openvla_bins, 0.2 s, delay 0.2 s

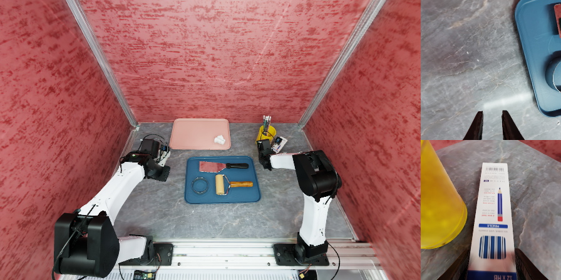R 359 82 940, 51 -7 86, 77 48 -42, 48. L -217 160 745, 8 36 93, 96 21 -16, 20. Camera 797, 1 -63 -77

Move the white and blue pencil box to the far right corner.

127 127 129 128 128 128 107 128 128 128 128 128 128 56
